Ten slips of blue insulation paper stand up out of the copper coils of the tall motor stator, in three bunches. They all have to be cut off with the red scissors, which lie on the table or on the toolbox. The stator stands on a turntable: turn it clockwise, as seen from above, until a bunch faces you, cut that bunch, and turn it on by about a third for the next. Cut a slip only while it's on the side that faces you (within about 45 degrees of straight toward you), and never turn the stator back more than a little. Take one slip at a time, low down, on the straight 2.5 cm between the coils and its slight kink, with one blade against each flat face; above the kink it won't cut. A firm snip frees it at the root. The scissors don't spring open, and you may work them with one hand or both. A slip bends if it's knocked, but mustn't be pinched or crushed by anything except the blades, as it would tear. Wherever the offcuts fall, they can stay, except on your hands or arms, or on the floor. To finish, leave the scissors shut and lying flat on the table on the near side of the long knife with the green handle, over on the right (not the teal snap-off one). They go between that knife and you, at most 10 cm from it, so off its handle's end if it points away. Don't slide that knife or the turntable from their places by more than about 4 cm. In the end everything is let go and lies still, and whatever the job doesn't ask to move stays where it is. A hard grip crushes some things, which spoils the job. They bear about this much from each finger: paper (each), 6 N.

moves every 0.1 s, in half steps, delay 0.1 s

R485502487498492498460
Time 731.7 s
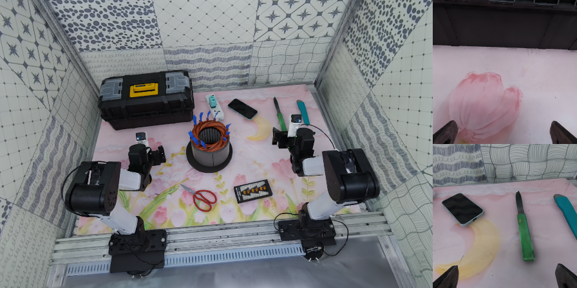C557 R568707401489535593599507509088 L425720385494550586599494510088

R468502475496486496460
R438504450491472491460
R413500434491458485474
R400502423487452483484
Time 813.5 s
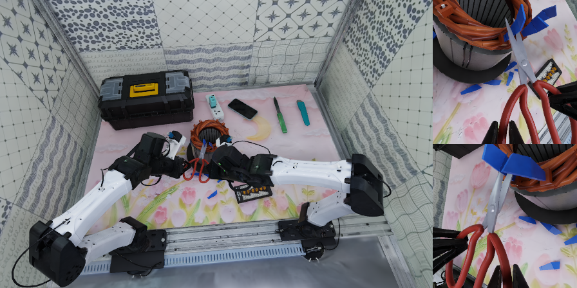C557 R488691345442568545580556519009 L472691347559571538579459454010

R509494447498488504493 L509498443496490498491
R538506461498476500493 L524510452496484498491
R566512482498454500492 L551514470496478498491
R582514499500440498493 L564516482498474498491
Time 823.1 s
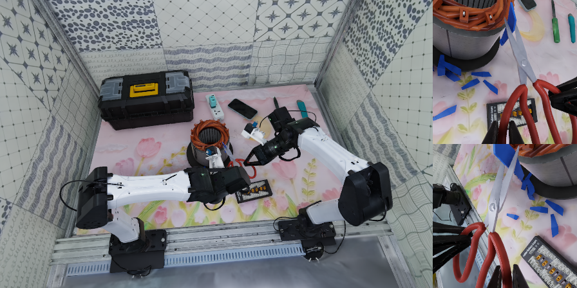C557 R523691348427566484545564562009 L507691339526571565590458510010

R507512507514468499492 L482508494496522500491
R508506505516478499492 L490502497496514500491
R508502503518486500492 L498498498494508497491
R508504505516490499492 L496500498494504495491
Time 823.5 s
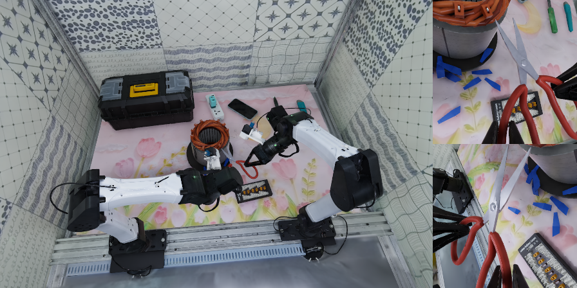C557 R523692349428565477538565565009 L506692339530571563592460501010

R503504506516492499492 L494500497494502495491
R503504506516492499492 L494500497494500495491
R501504508516492499492 L494500499494500495491
R501504508516492499492 L496500502494498495491
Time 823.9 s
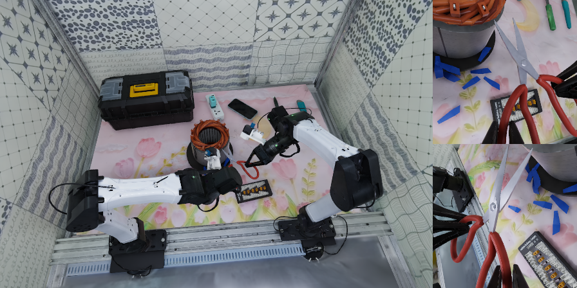C557 R523692348428565476538566565009 L506692339532571562592460499010

R501504508514494497492 L496500500494498495491
R501504508514494497492 L498500500496496496491
R501504508514494497492 L498500502496494496491
R501504508512496497492 L498500502496494498491
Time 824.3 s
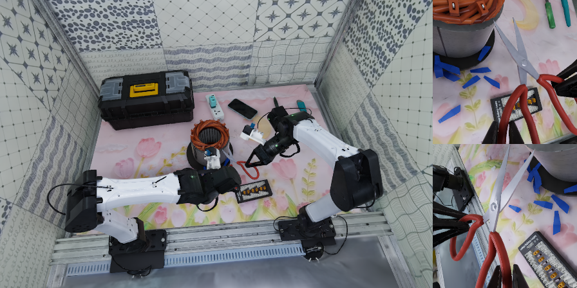C557 R523692348428565476537565566009 L505692338533572562592460498010

R501504508512496497492 L498500502496496498491
R501504508510496497492 L498500502498496498491
R503502508510496499492
R503502508508498499492
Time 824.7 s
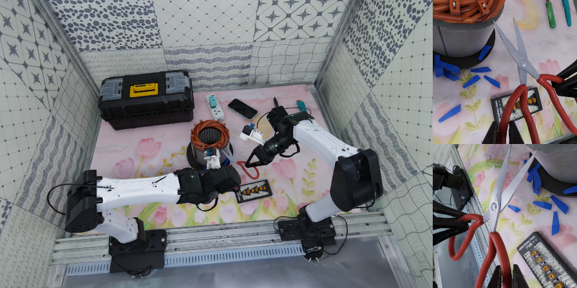C557 R523692348429566476536564568009 L505693338533572561592460499010

R503500506508500499493
R501500506
R501500506
R501500506
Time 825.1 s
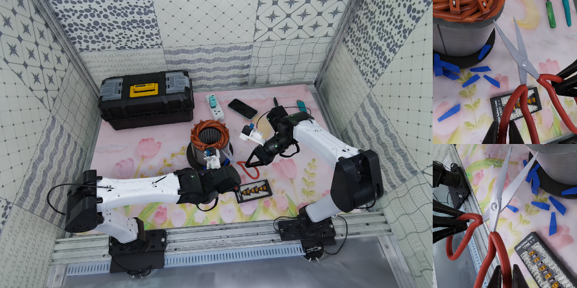C557 R523692349430567477536561570009 L505692338533572561591459500010

R502500504
hold
hold
hold
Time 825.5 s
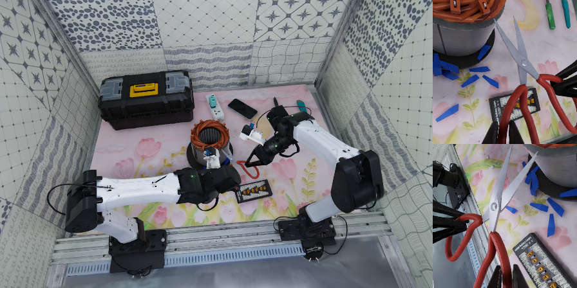C557 R523692349429567478536560571009 L506692339533572561591458501010

hold
hold
R499502488498514500493 L509502493500486502491
R498504476498528502493 L519502490500472500491
R497502468496538502493 L529502491502460496491
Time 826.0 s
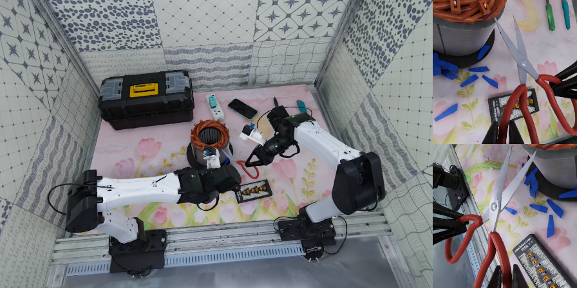C557 R524692348428567483539560570009 L507692338531572562590457505010

R491500469494542501493 L533500493505452494491
R484498480492530503493 L522498502505460492491
R483498490490520503493 L513496507505472492491
R482500496490508505493 L505498508505484494522
